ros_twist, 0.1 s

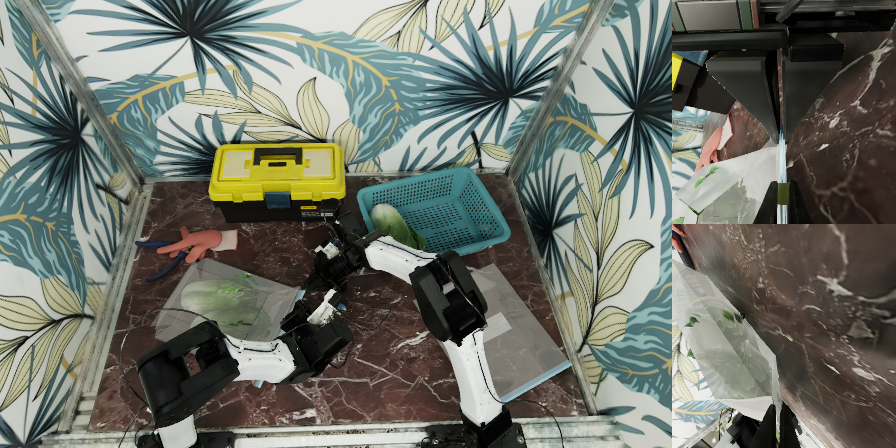R 349 57 59, -20 80 -57, -26 -61 -75, 5. L 298 68 64, 88 16 -44, -27 -59 -76, 8. Camera -97 2 996, 56 -2 -83, -3 -100 1

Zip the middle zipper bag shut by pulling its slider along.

right_twist: {linear: {x: -0.005, y: 0.001, z: 0.000}, angular: {x: 0.00, y: 0.00, z: 0.00}}
right_gripper: {position: 0.000}
left_twist: {linear: {x: -0.120, y: 0.050, z: 0.000}, angular: {x: 0.00, y: 0.00, z: 0.00}}
left_gripper: {position: 0.000}
